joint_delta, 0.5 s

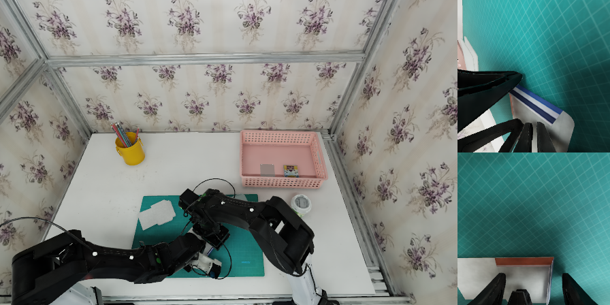R joints 50 115 79 -55 -1 90, 222 -20 21, -1 0 -100, -63 -78 1, 56. L joints -63 92 31 13 -17 71, 206 12 19, 56 -42 -72, -57 43 -70, 3. Camera -115 -77 881, 64 0 -76, -1 -100 0

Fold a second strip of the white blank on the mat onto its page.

R501498499502504501481 L502502506483508501499
